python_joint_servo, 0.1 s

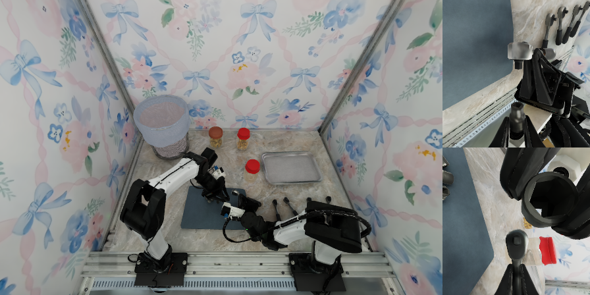R joints 70 99 26 48 53 -49, 244 -20 98, 93 25 -26, 32 -27 91, 10. L joints -28 97 72 -62 44 -24, 215 53 145, -32 -63 -71, 3 -75 66, 15. Camera -117 74 901, 63 0 -78, 0 -100 1
right.servo_j([1.230, 1.736, 0.461, 0.837, 0.929, -0.858])
right.gripper.move(0.010)
left.servo_j([-0.495, 1.701, 1.260, -1.079, 0.773, -0.427])
left.gripper.move(0.015)

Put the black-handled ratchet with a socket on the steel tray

right.servo_j([1.233, 1.718, 0.467, 0.877, 0.930, -0.883])
right.gripper.move(0.000)
left.servo_j([-0.516, 1.739, 1.274, -1.027, 0.808, -0.450])
left.gripper.move(0.000)
